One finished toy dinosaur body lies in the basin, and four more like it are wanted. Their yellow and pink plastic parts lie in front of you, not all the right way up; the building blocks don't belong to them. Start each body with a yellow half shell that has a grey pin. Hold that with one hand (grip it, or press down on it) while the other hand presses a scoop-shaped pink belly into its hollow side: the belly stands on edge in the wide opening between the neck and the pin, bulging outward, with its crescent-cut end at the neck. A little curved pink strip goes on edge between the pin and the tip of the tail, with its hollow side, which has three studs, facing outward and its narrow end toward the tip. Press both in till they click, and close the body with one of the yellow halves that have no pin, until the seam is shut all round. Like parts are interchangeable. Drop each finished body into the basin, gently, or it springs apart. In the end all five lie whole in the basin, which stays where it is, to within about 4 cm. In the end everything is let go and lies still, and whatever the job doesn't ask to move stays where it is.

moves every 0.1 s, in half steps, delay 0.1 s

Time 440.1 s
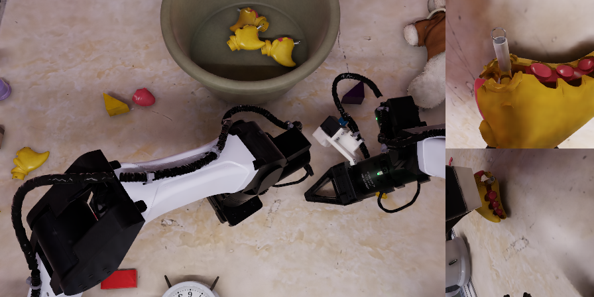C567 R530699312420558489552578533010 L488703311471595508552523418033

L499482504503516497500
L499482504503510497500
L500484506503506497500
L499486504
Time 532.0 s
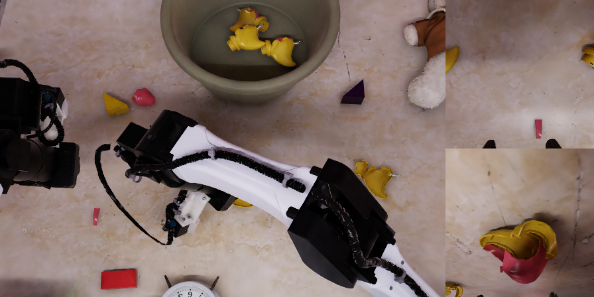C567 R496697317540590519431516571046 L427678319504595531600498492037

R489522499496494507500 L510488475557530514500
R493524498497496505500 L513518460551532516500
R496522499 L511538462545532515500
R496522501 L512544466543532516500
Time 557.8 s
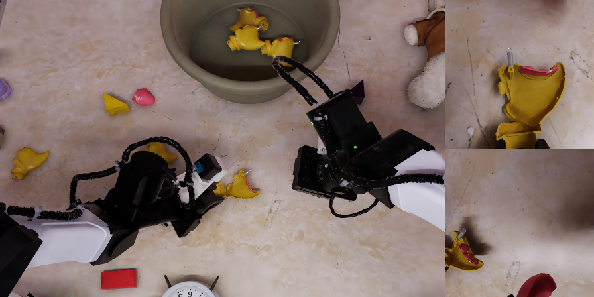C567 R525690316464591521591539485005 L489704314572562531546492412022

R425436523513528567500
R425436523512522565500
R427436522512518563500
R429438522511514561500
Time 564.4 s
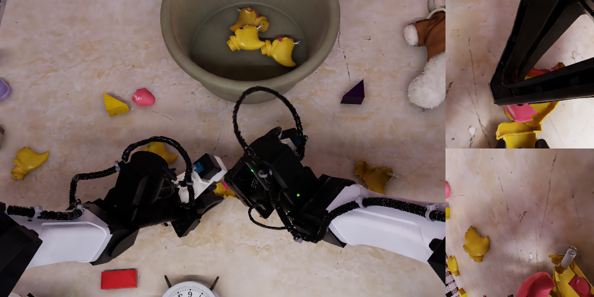C567 R495697321444571543555571455005 L489704314571562532546492412022

R504516499
R504518499
R506520499
R506522499
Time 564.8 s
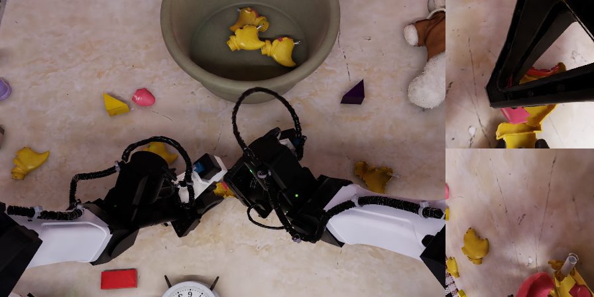C567 R495698322444570544554571456005 L489704314571562532546492412022

R507526496
R524548482491502490500
R541572467483502480500 L503500497
R558592452474502469500 L503500495
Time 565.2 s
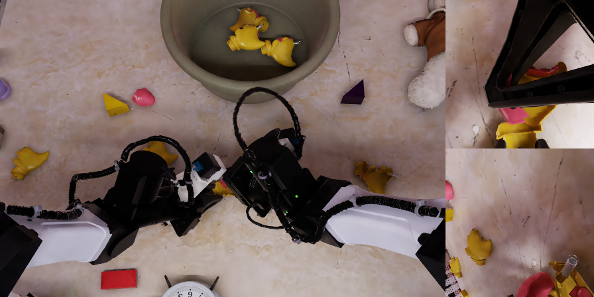C567 R495698322443569545553573457005 L488704314571563532547492412022

R571610439466502463500 L503500497
R589628426460502454500
R604644412453502446500
R604644412454502448500
R602642413454502448500
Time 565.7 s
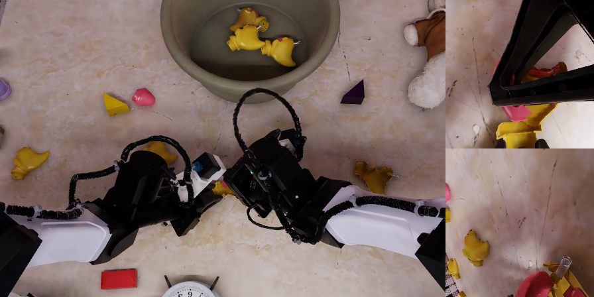C567 R495700322445571544555571455005 L489704314571562532546492412022

R593618419460502454500 L497502503
R593618419460502454500
R593618421460502454500
R593618421460502454500
R593618421460502454500
R593618419460502454500
R576598433466502463500
R561578448474502469500
R544558462480500478500
R529538476486500485500
R516520488492500492500
R501504498498500499500
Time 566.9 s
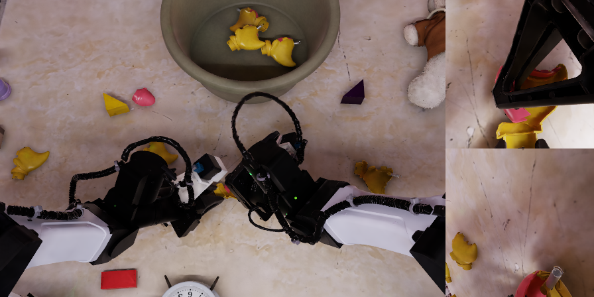C567 R496701321446572543556569454005 L489704314572562531545491411022

R503506497
R505508497
R505508497
R505508497
R505508497
R505508497
R505508497
R505508497
R505508497
R505508497
R505508497
R505508495
R503508495
R503508495
R503508497
R503506497
R503506495
R503506495
R503506495
R503506495
R503506495
R503506497
R503506497
R503506497
R501504498
R502500500
R500496500
R500494500
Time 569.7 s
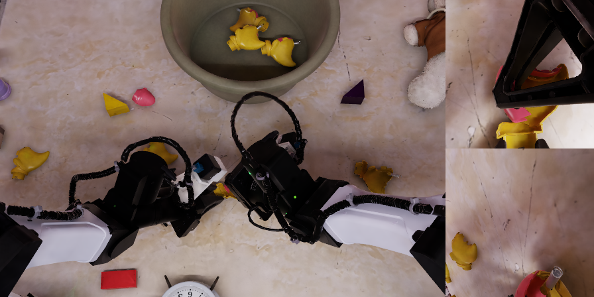C567 R496701321446572543556569454005 L489704314572562531546492411022

R500492500
R500492500
R500492500
R500492500
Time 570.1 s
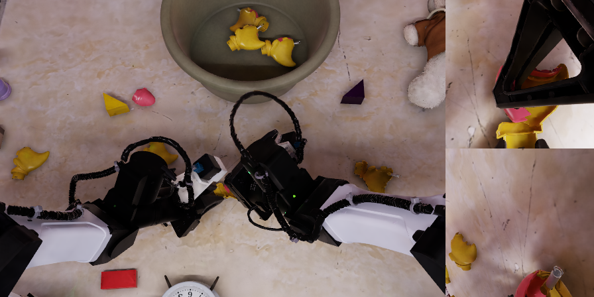C567 R496701321447573543556568454005 L489704314572562531546492411022

R500492500
R500492500
R500492500
R500494500
R500492500
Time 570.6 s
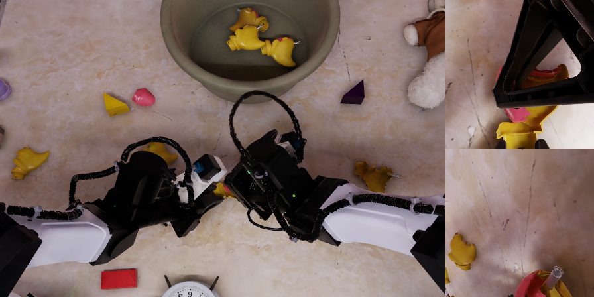C567 R496701321447573543557568453005 L489704314572562531546492411022

R500494500
R500494500
R500494500
R500494500
R500494500
R499494502
R499494502
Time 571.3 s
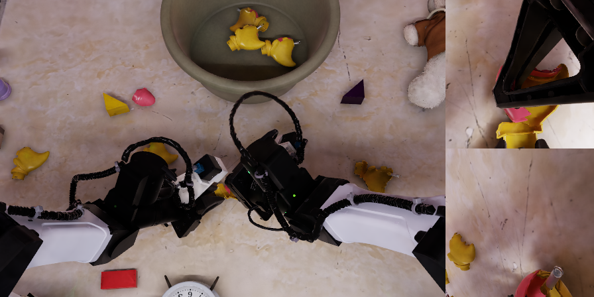C567 R496701321447574542557567453005 L489704313572562531545491411022

R499494502
R499496502
R498496500
R498496500
hold
R499496502
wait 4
R497496503
R497492503
R497492503
R495490503
R495490503
R495492505
R495492505
R495492503
R495492503
R495492505
R495492505
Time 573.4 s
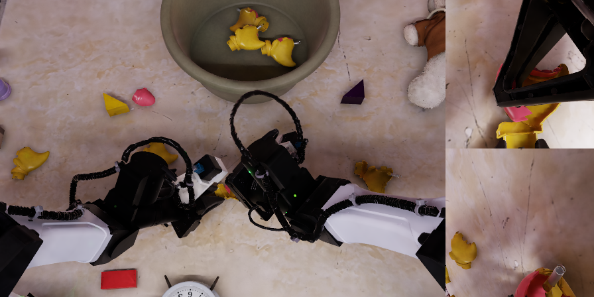C567 R496701321447574542557568453005 L489704313572562531545491411022

R497494503
R497496503
R499498502
hold
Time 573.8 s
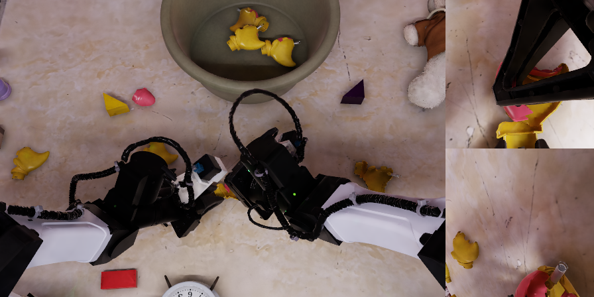C567 R496700321447574542557568453005 L489704314572562531546491411022

R499504502
R497510503
R497512503
R498516500
R507530494497500497500
R515544486492500492500
R525558477486500485500
R535568468483500482500
R533566469483500482500
R533564469483500482500
R531564469483500482500
R532562471483500482500
R532562471483500482500
R532562471483500484500
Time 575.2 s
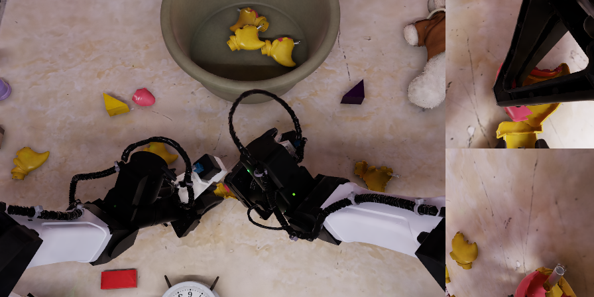C567 R496701321447574542557567453005 L489704314572562531546491411022

R530556472485500483500
R530552472486500485500
R540566461480500478490
R552580454475500473495
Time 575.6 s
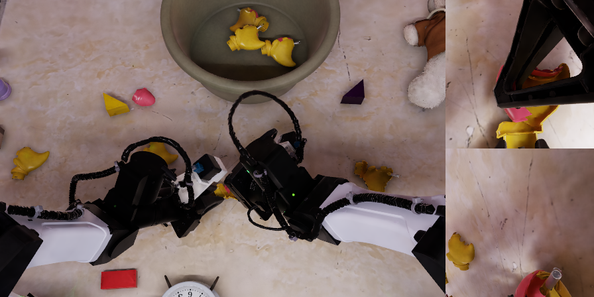C567 R496701321448574542557567453005 L489704314572562531546491411022

R562592443469500469495
R574604432465500461495
R583614421460500456495
R595626412455500452496
R596624414455500452495
R592620415457500453496
R590620414457500453496
R590620414457500453496
R592620415457500453496
R593618417457500453496
R593620417457500453496
R592620415457500453496
R590622414455500452496
R589626412454500450496
R606640397448500443496
R625652382443502436496
R637662371437502431496
R650670359431502424496
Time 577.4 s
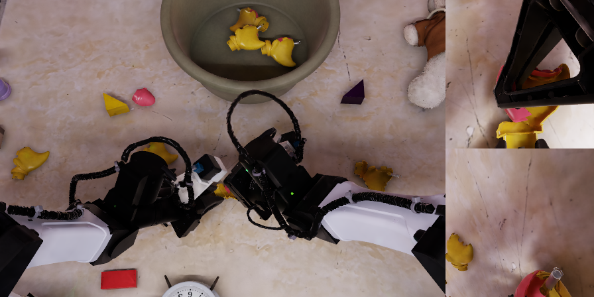C567 R496702321448575541558566452005 L489704314572562531546491411022

R649666362434502426496
R647660362434502428496
R647660362434500428496
R647660362434502428496
R647660362434502428496
R647660362434502428496
R647660362434500428496
R647660362434502428496
R619628390448500443505
R590596415463500458500
R562570441474500471500
R535544466485500483500
R512518489497500497500
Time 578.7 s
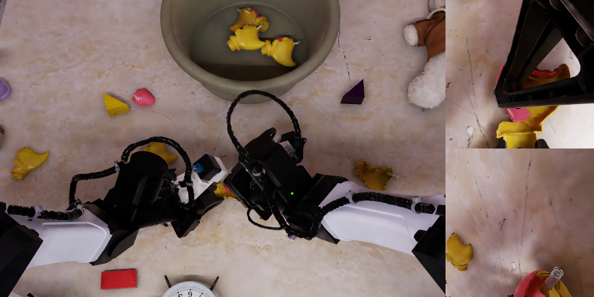C567 R496702321448575541558566452005 L489704314572562531546491411022

R488492509506500507500
R491496506505500505500
R491498506503500505500
R493500504
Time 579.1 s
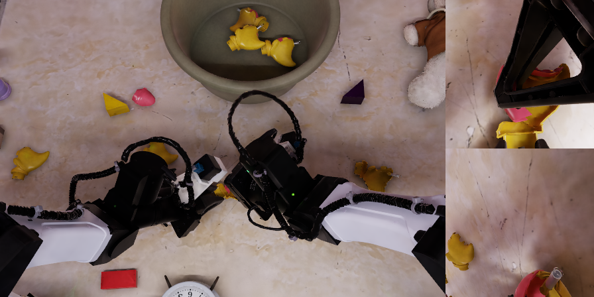C567 R496701321448574542557567453005 L489704314572562531546492411022

R493500504
R495500503
R495500505
R495500505
R495500503
R495500503
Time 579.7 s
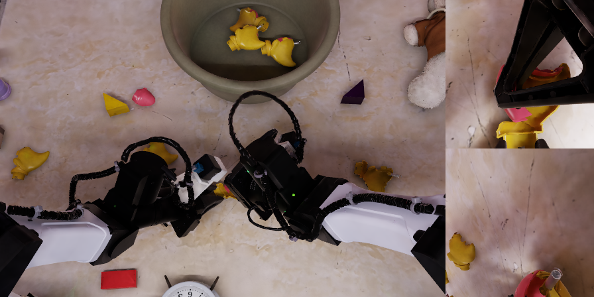C567 R496701321447574542557568453005 L489704314572562531546492412022

R497500503
R497500503
R497498503500500502514
R498496500500500502511
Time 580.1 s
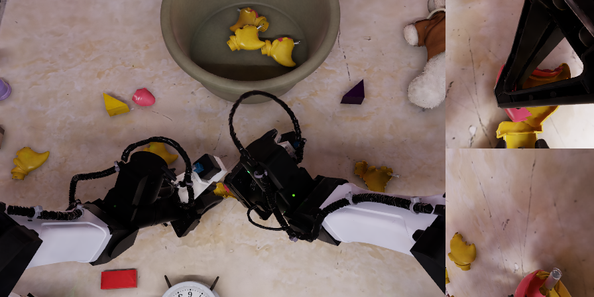C567 R496701321447573542557568453007 L489704314571562532546492412022

R500496500500502500507
R497486505
R497486505
R497486505
R497486505
R497486505
R497486505
R497486505
R497486505
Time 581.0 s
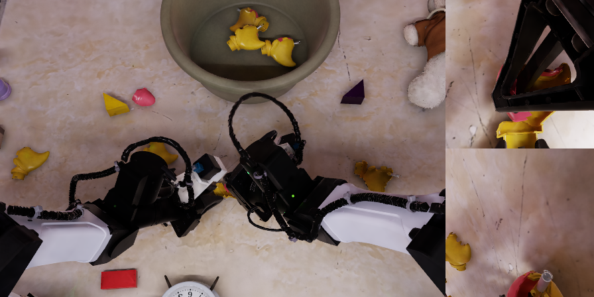C567 R496703321447574541557567453016 L489704314571562532546492412022

R497486505
R497488505
R497488505
R497488505
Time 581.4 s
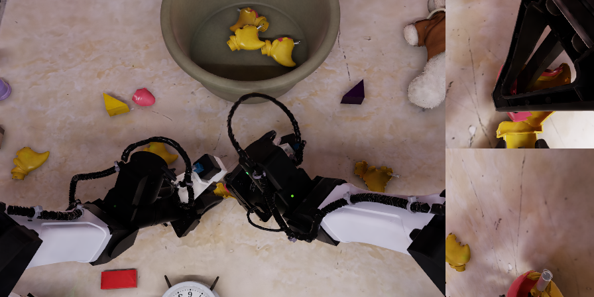C567 R496703320448575541557566452016 L489704314572562532546492412022

R495488505
R495490505
R493492506503498505500
R493492506503498505500
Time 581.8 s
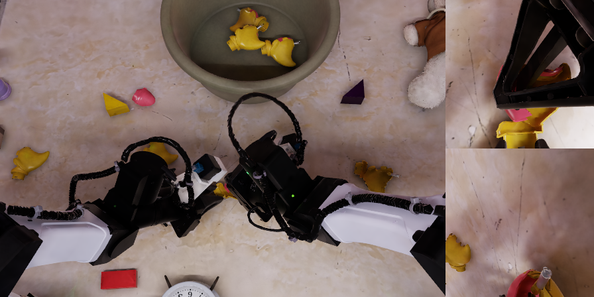C567 R497702320448575542557566452016 L489704314572562532546492412022

R493492506
R493492504
R495494503
R497496503
hold
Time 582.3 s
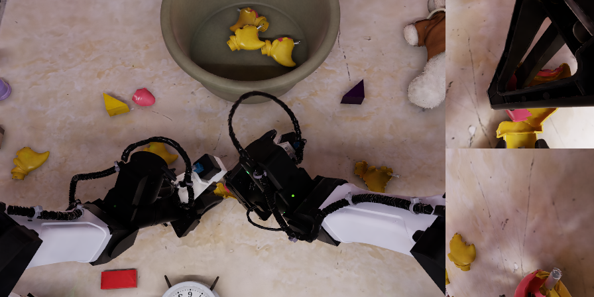C567 R496701321447573543556568453016 L489704314572562532546492412022

hold
hold
hold
hold
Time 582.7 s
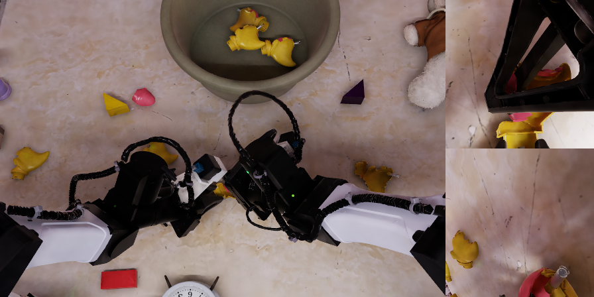C567 R495701321446573542556568453016 L489704314572562532546492412022

hold
R505500495
R508498492
R516490488
R521488484
R524484482
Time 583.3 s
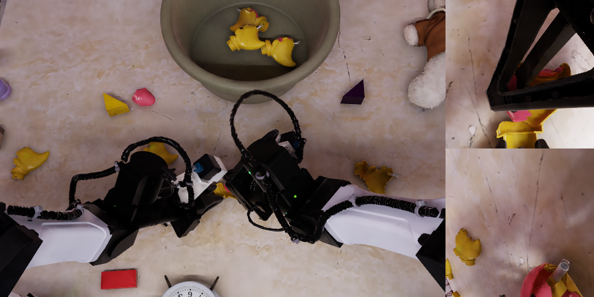C567 R496699320445572543556569454016 L489704314572562532546492412022

R525484477
R527484477497500495500
R531488474494500493500
R528504479494502491500
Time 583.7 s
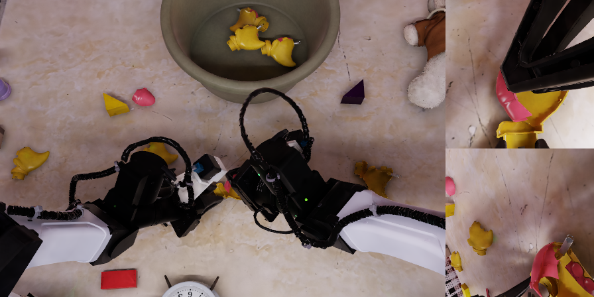C567 R498693319444570544554572456016 L489704314572562532546492412022

R522516482492502492500
R519526485492502492500
R517526487494502491500
R516524490494502491500
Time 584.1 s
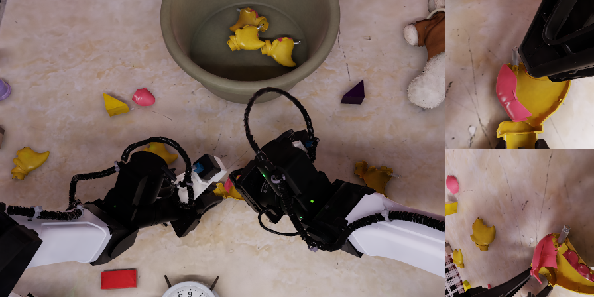C567 R499691317444570544555571456016 L489704314572562532546492412022

R512520491494502493500
R511516493495502495500
R509514496
R506508499
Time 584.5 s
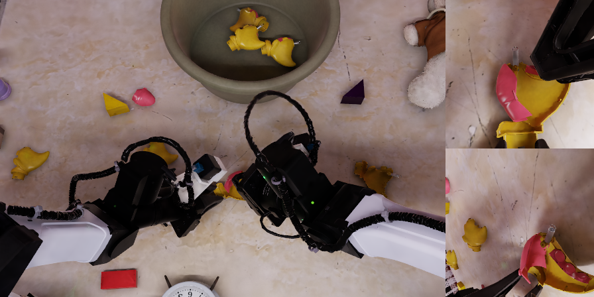C567 R500693316445572542556569454016 L489704314572562532546492412022

R502504501
hold
hold
R534510465488490493500
R569520429476480485500
